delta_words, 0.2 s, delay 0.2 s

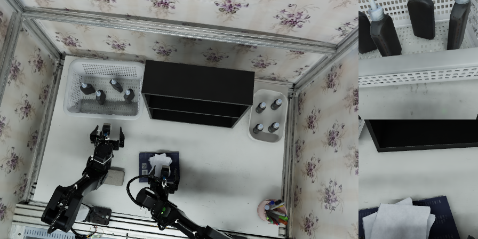R -46 1385 100, 11 48 87, 99 3 -15, 83. L -297 1403 282, 0 41 91, 99 13 -5, 94. Camera 1481, 1 97 23, 100 -1 0

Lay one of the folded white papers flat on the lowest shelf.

R left 29 down 5 near 12 tipnear 3 cw 4 tipright 1 close 1
